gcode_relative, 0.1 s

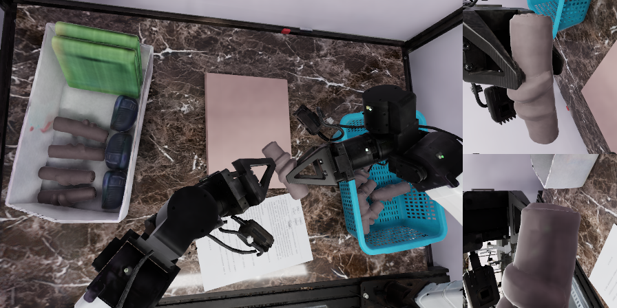R 315 -14 240, -31 89 -33, 17 -29 -94, 39. L 321 62 256, 48 -81 -34, -17 30 -94, 80. Camera 289 202 702, 13 -22 -97, -2 -98 22

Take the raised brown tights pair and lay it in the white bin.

T1 G91 G1 X0.0 Y0.0 Z0.0 A0.0 B0.0 C0.0 S0.0
T2 G91 G1 X2.7 Y-7.5 Z-3.4 A-2.0 B0.1 C0.2 S79.7
